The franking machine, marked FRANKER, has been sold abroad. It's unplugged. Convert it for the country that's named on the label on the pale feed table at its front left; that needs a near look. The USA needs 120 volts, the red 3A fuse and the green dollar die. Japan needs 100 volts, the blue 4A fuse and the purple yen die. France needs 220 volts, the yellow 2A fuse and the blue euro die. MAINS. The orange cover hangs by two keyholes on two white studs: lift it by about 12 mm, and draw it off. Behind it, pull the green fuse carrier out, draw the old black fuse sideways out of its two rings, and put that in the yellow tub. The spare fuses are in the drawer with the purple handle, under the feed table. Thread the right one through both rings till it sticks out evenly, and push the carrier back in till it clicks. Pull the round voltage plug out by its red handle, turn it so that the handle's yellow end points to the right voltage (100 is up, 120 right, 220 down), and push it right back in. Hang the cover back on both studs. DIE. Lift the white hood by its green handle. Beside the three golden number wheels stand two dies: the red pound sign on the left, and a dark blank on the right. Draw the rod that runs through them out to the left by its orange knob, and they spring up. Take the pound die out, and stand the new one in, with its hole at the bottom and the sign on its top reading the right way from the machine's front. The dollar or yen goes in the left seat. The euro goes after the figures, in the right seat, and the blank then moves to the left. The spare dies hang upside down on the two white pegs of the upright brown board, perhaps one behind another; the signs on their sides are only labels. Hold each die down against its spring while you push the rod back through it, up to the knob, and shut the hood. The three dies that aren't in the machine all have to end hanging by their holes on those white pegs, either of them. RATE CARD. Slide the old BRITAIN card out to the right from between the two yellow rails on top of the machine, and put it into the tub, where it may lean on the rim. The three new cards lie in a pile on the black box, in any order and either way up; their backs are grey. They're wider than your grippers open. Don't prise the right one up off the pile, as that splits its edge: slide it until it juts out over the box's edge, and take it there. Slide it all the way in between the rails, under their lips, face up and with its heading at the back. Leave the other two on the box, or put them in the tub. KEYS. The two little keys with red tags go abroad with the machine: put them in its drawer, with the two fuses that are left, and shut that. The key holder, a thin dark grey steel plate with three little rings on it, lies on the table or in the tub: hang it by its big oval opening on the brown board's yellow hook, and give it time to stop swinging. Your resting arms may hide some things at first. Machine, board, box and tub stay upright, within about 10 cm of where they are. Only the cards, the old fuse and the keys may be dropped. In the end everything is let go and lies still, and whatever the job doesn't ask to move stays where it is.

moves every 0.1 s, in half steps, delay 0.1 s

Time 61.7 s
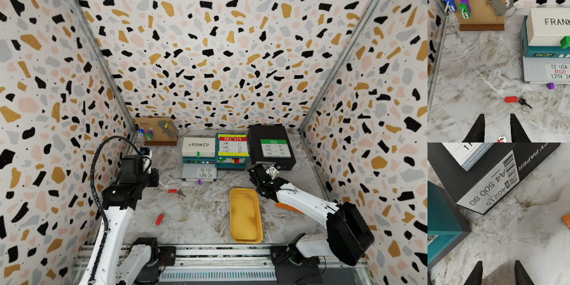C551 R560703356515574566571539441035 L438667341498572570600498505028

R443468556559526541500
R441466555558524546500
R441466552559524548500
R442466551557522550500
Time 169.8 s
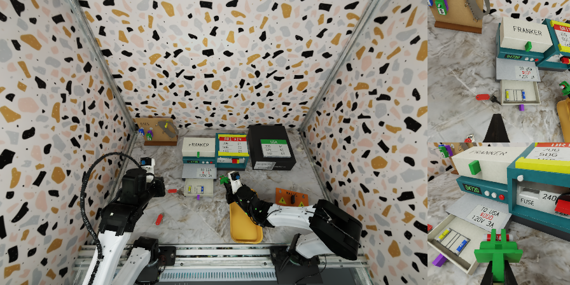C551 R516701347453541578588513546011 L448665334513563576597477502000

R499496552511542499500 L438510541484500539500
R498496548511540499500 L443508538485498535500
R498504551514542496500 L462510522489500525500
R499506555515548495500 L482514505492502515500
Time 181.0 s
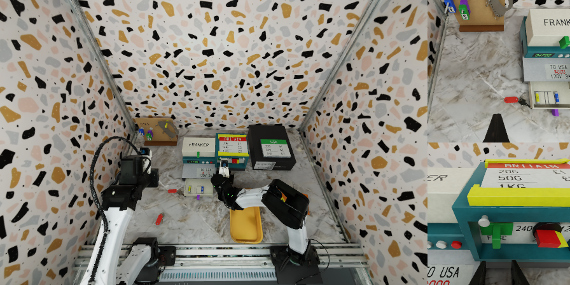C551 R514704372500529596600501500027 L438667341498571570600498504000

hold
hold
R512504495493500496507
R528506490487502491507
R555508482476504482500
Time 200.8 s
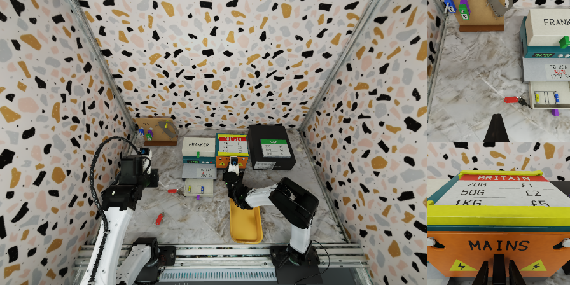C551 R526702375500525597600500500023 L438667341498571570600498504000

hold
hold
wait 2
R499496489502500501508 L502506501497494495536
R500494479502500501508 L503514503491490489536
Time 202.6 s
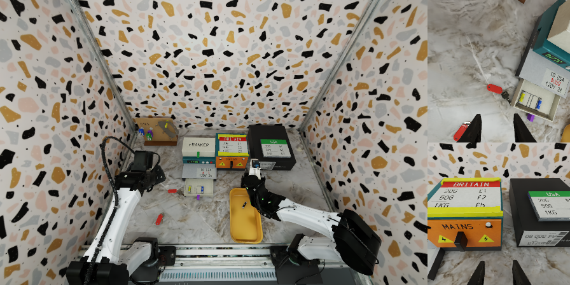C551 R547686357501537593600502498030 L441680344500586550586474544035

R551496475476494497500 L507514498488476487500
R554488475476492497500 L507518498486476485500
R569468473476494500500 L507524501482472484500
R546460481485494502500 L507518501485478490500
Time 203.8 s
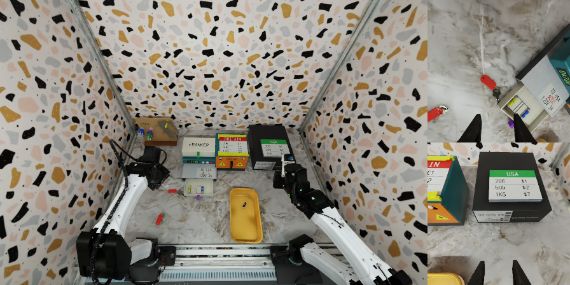C551 R578676348503563578600500496030 L444689347501594535559471575035

R534454474489484504500 L508520491482476493500
R536460471485482502500 L508520494482474493500
R555450471482486503500 L510526495479470490500
R533458478487486502500 L507522492482476493500
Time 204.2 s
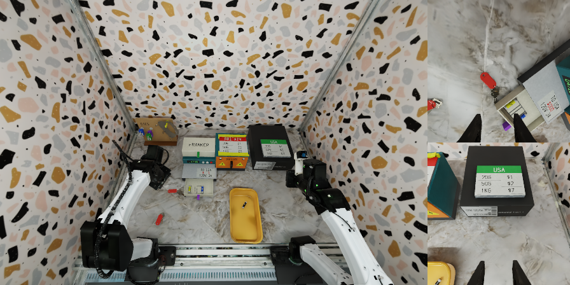C551 R588671345504569572600500495030 L444693347501596529548474584035

R500476484492482503500 L508526491480470493500
R482490487496482505500 L511530491475462492500
R482488493500486503500 L515540492470454492500
R486482498505490504500 L515546489467450492500
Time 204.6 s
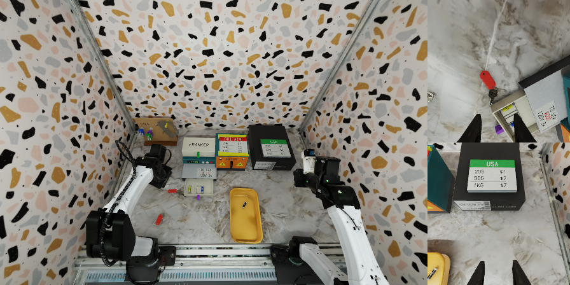C551 R592669343502573568600500498030 L445697349501597522534479592035

R490478499506492502500 L512542486468450494500
R493478502506494502500 L508536485471454496500
R496480502507496501500 L509530484476460497500
R500488500 L507520482480472499500
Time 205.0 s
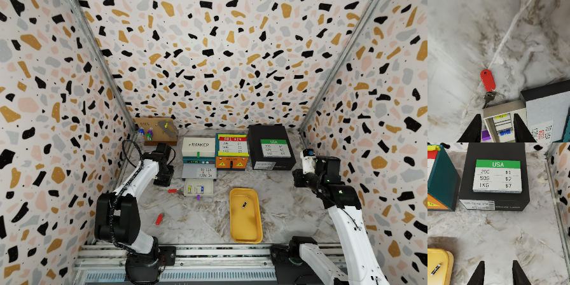C551 R591667342498573568600501502030 L447703351501599512512488599035

R503496500 L506516481480476499500
R502498501 L506516481479478500500
L506520481479478500500
L507524477476478500500
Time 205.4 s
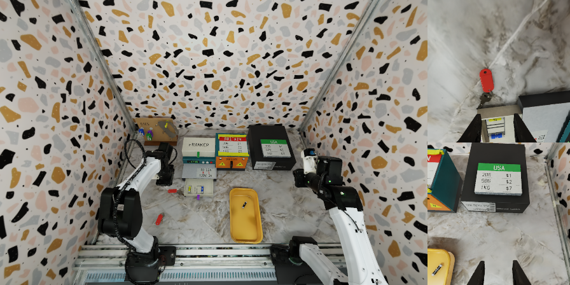C551 R591666342498572570600501502030 L447705352500600509500491600035

L507522474476478500500
L505516476479484500500
L504510474482490500500
L504506474484494500500
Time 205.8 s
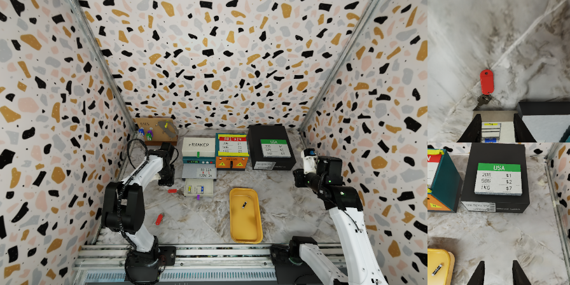C551 R591666342498572570600501502030 L448708352500600505491495599035

L504504474484498500500
L504506474484498500500
L504506474484500500500
L503506476486500501500
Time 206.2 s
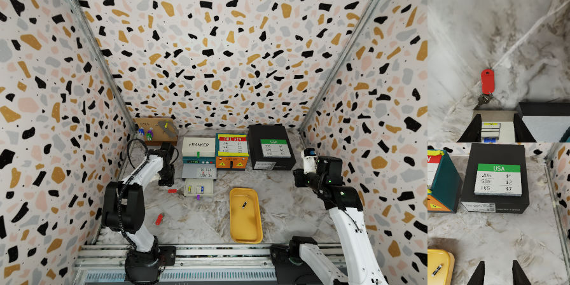C551 R591666342498571570600501502030 L448708352500600503489497599035

L503504479489500501500
L502500486493500502500
L501500493
hold
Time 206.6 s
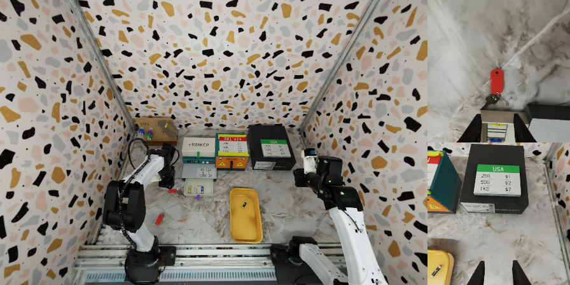C551 R591666342498571570600501502030 L448708349500600498489502599035

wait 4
L499514502
L497526503502502501500
L496554502502506501500
L496578499500508500500
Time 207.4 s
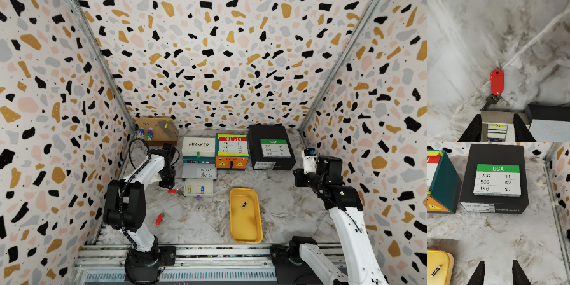C551 R591666342498571570600501502030 L449710349500600498489502599035

L496584499500510500500
L496576507506510500500
L497556513508508499500
L497544513508506499500
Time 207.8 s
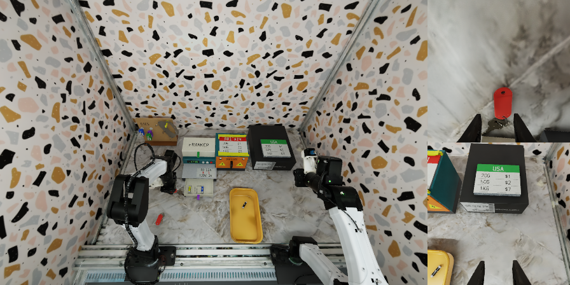C551 R591666342498571570600501502030 L448721347500600495492505600035

L496528510506504500500
L496520505
L494512500
L494510498
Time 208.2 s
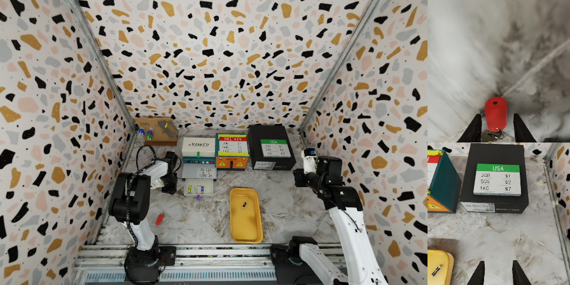C551 R591666342498572570600501502030 L449725349500600497493503600035

L494510495500502500495
L494510495500502500495
L495510493500502500492
L497506497500502500492
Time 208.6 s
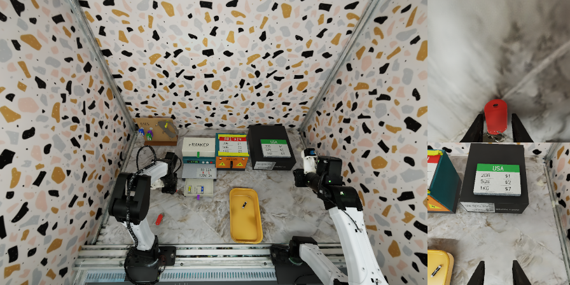C551 R591666342498572570600501502030 L449725349500600498494502600030

L500504497500502500492
L500504494500500500492
L500504494500500500492
L498504496498500499492
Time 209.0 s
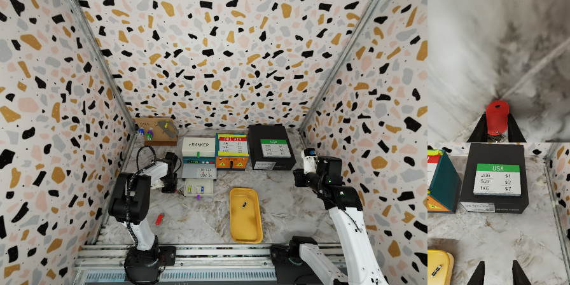C551 R591666342498572570600501502030 L449726349500600499495501600021

L498504496498500499495
L498504496497500500495
L500486494497498500506
L500466494
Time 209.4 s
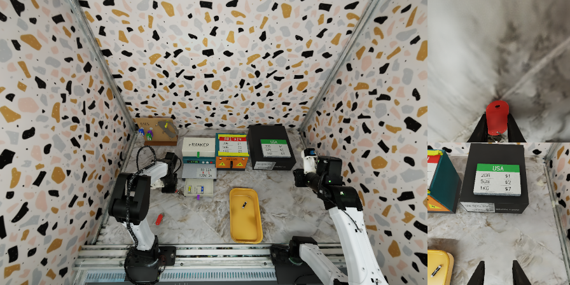C551 R591666342498572570600501502030 L449726349500600499495501600021

L500428494
L500392497
L500362506
L498352499
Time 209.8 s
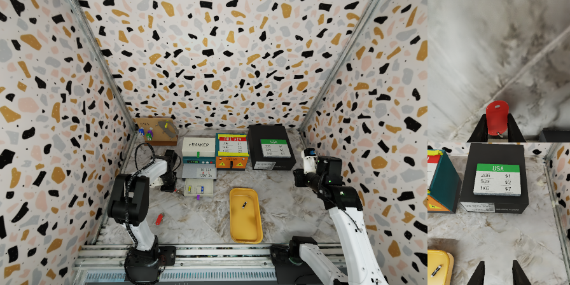C551 R591666342498572570600501502030 L449718349500600497495503600021

L501376487500506500500
L504400477496514502500
L508434475494530500500
L513456482496540502500
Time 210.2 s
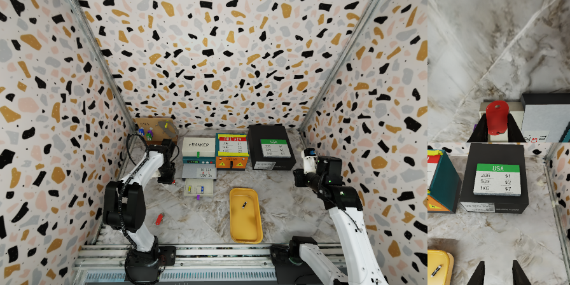C551 R591666342498572570600501502030 L449702351500600499498501600021

L520468489499550502500
L527472494503556500500
L524472500503556500500
L524474503504558498500
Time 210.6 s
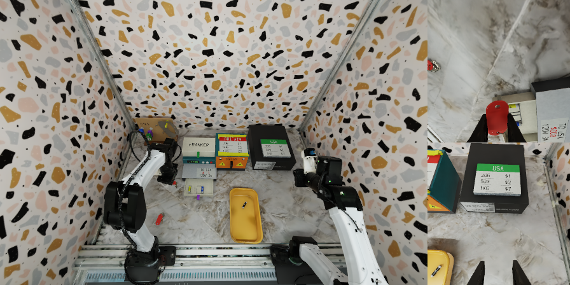C551 R591666342498572570600501502030 L452701349499600496521504598021

L524476505504558498500
L526478504504558498500
L526480504503556500500
L524482505503554500500
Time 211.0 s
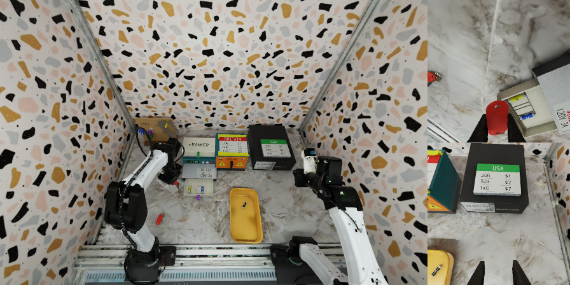C551 R591666342498572570600501502030 L455699348499600497547503588021

L519484506503542500500
L519486506503542500500
L520484507503544500500
L520484507503538500500
